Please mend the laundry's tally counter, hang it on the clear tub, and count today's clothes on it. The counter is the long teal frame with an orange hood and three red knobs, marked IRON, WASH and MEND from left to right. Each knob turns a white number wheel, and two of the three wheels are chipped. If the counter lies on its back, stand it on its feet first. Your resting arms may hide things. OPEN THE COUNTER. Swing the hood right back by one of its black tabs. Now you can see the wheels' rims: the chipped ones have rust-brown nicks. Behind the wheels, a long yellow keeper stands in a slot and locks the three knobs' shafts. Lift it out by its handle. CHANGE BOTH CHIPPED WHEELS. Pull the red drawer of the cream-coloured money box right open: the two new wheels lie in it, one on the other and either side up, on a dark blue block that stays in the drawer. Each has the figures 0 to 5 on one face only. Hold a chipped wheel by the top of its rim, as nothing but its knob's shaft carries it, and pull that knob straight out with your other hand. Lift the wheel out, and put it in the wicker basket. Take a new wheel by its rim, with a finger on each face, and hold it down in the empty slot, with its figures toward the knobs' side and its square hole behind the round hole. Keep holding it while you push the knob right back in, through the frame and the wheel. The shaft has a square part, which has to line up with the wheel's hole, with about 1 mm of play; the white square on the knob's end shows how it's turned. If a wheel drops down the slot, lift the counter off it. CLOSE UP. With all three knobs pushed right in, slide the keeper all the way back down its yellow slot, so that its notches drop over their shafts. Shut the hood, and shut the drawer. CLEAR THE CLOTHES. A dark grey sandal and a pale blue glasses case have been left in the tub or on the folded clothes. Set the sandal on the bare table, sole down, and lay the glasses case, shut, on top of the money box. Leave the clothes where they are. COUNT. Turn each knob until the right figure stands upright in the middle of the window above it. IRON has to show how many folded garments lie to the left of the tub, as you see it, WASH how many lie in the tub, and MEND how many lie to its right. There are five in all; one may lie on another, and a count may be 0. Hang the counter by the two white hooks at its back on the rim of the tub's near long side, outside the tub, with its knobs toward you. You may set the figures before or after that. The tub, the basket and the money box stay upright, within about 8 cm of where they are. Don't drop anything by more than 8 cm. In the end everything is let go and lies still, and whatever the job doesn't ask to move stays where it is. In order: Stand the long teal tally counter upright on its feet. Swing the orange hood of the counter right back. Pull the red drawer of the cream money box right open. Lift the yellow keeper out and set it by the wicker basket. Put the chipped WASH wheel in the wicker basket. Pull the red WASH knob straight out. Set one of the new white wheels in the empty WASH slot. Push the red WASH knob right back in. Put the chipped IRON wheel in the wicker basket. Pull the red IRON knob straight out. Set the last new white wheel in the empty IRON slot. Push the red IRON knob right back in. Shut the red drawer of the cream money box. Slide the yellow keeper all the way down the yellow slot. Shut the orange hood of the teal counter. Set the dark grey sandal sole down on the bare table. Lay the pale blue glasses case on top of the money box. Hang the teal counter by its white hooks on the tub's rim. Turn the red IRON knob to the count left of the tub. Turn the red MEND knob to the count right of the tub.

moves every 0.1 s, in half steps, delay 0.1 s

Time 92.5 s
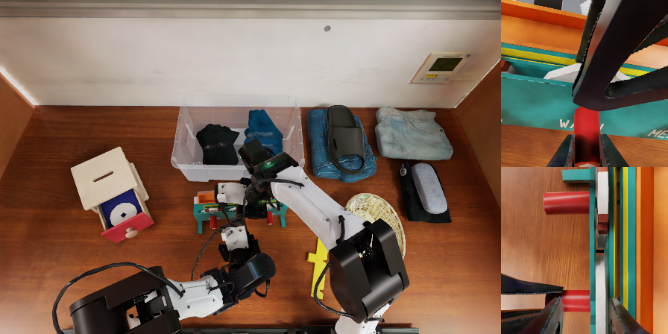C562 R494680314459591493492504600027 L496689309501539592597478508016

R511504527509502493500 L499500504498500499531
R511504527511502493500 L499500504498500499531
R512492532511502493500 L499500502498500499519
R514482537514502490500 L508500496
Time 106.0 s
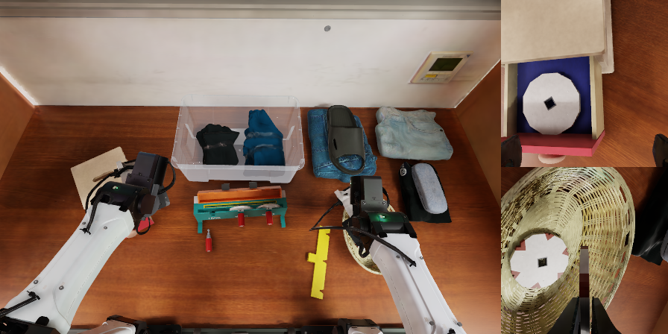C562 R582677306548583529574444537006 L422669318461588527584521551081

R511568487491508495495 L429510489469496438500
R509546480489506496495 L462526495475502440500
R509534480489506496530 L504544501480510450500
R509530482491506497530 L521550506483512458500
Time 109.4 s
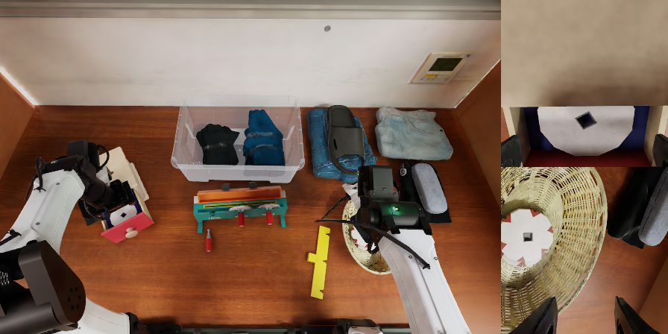C562 R584663304551582525574443537034 L411683316497600504586500551081

L504522489
L505518487
L504516489
L504516489
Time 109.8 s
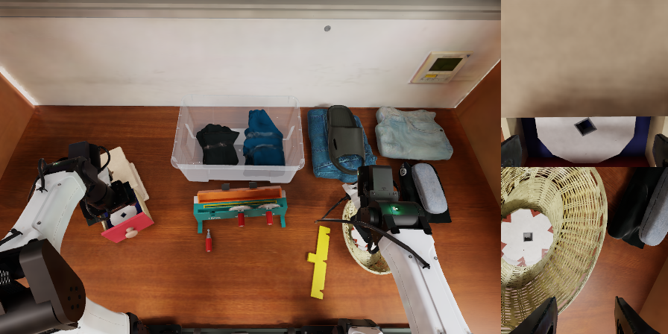C562 R584663304551582525574443537034 L411684316497600504586500551081

L504516489
L503512491
L502508494
hold
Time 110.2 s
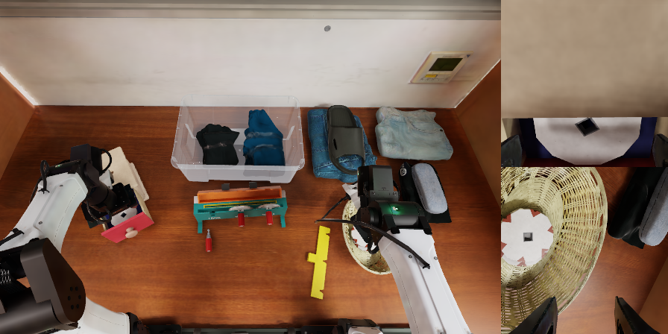C562 R584663304551582525574443537034 L412686315498600503586501551081

hold
hold
hold
L500504500
L502510501
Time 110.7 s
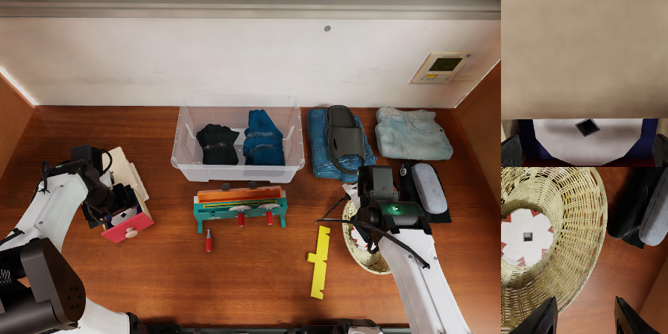C562 R584663304551582525574443537034 L412686315498600503586501551081

L501516498
L501518498
L501512498
L499512502
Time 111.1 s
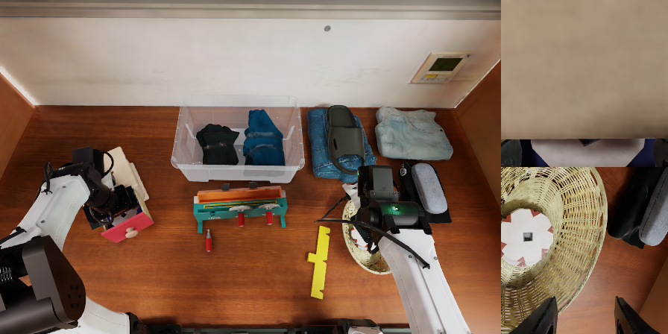C562 R584663304551582525574443537034 L412689315498600503586501551081

L499514504
L499512502
L501506498
hold
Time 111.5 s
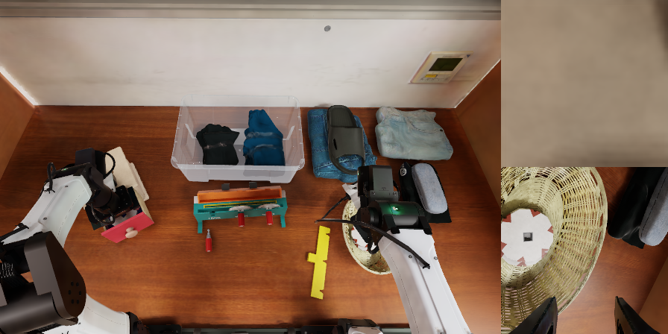C562 R584663304551582525574443537034 L412690315498600503586501551081

hold
hold
L500500500500500500485
L499500502500500500485
R503500499499502497500 L497494508502500501492
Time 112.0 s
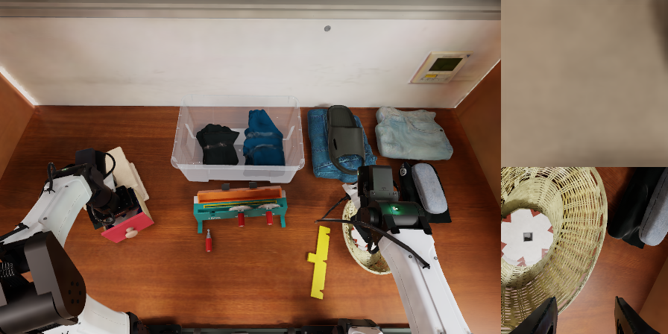C562 R584663304551582525574443537034 L412690315498600503586501551074

R503500497 L495490513502500501493
R485502507501490503500 L495470515504500501493
R463506519501478509500 L494448517
R418512538503450520500 L496428516506502500490
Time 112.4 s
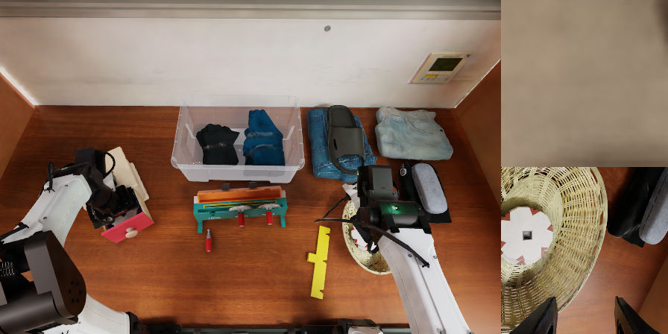C562 R584663304551583524573444538034 L412689315498600502586501551074

R377518558506424530500 L496420516508502501490
R343520558506402536500 L500402511520504509490
R327522544504390536500 L502384511534506517490
R317520525507382534500 L551392512530496505490
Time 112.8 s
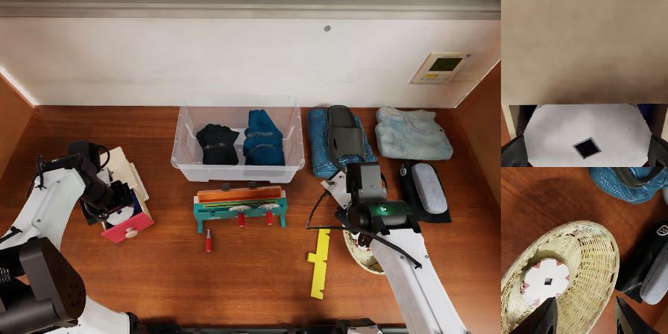C562 R565663316526585546561449561034 L411679315497600506586500550074

R313516511510378531500 L601420509517486489490
R312508492518376528500 L645454504499472474490
R312502479522374527500 L661462496492460463490
R318496458527376525500 L666460483484448462490
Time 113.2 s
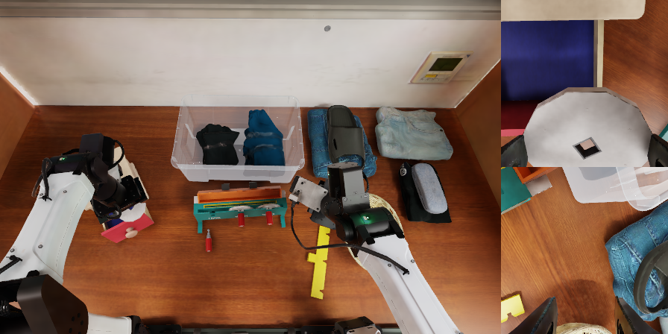C562 R539664321484580558526447581034 L431671313504600505584494554074

R322492444532376524500 L666462471476442461490
R332488424536378524500 L660462458467438467490
R341484411541380523500 L651462448461436471490
R354482392546382525500 L619464452463440478490
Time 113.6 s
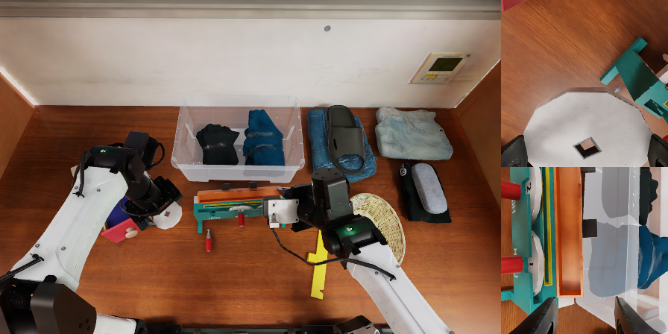C562 R515661316444565551488432573034 L455667305519598490568494573074

R363478378552382527500 L591466460468446482490
R380480372552390527500 L554472479479460488490
R391480371552396527500 L532478493490476492490
R410490402539422522500 L521482501495486496490
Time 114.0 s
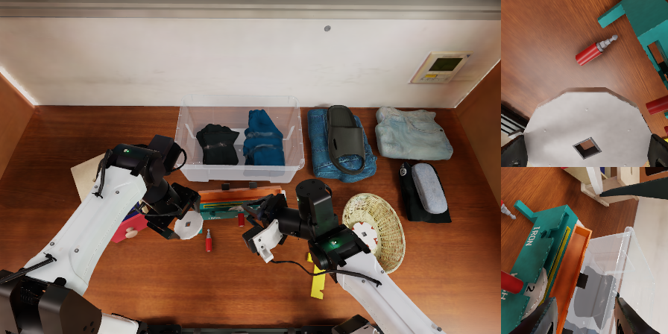C562 R495656303415544530468413537034 L465665300528594482552501586073

R422504434524448515500 L516484502499492497490
R452520455508470507500 L515484501
R478524462499480502500 L513484500
R493520468497486501500 L510486502
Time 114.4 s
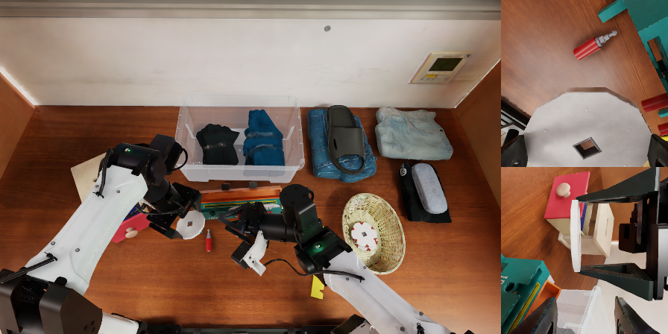C562 R486655299409535519468407520034 L466664300529594482549502587073

R492518469497488501500 L506492500
R494518470497488501500 L503496499
R494518470497488501500
R495514477497490501500
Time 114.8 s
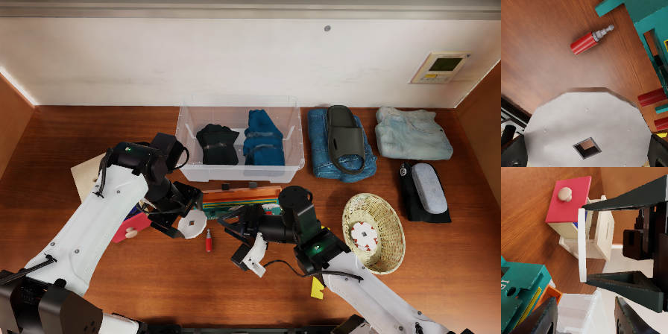C562 R485656297408535517468407520034 L467663301529594483548501588073

R497506486498494499500
R499502491
R499502496
hold
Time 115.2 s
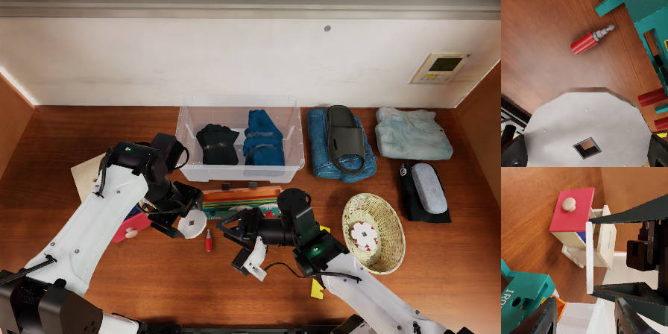C562 R485656295407535514468407519034 L467663301529594482548501588073

hold
hold
hold
hold
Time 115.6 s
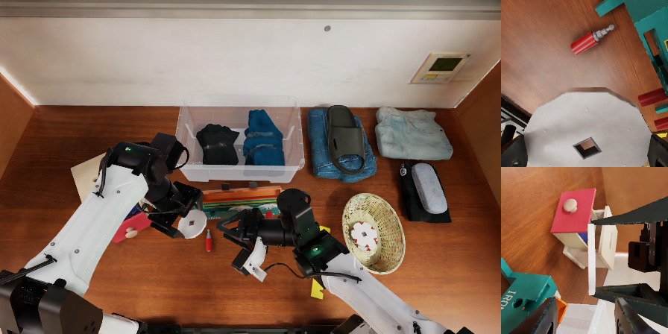C562 R485657295408536514467408520034 L467663301529594482548501588073

hold
R485502499500498500500
R471506498
R462510505
R463508514
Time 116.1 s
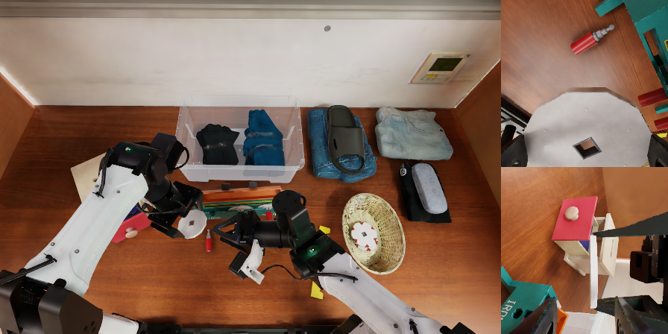C562 R481658292407536510466408519034 L467663301529594483548501588073

R474502520498506499500
R477496523499508502500
R476488525503508503500
R476486525503508503500
